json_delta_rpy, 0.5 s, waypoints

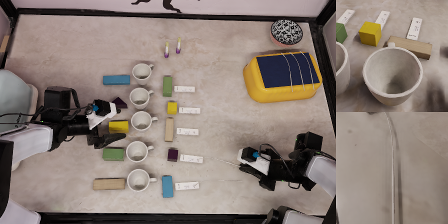R 176 -253 15, 24 64 -73, 94 -35 0, 1. L 297 116 74, 19 -88 -43, -98 -21 0, 71. Camera -5 3 852, 40 -4 -92, -2 -100 3

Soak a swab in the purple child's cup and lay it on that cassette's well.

{"right": {"position": {"x": 0.2, "y": -0.1, "z": 0.0}, "rotation": {"roll": -0.1, "pitch": -0.1, "yaw": 0.1}, "grip": 0.18}, "left": {"grip": 0.83}}
